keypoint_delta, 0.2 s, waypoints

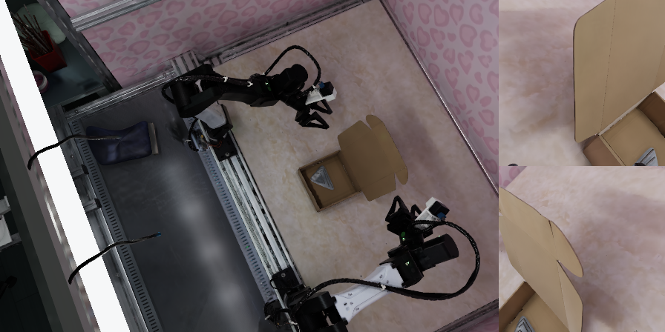R 432 1157 150, 12 50 86, 86 39 -34, 61. L 241 1252 433, 84 35 -41, -27 -38 -88, 62. Camera 1386, 0 98 22, 100 0 0

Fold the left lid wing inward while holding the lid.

R502503502494498502502501499 L503502499498496494502500501
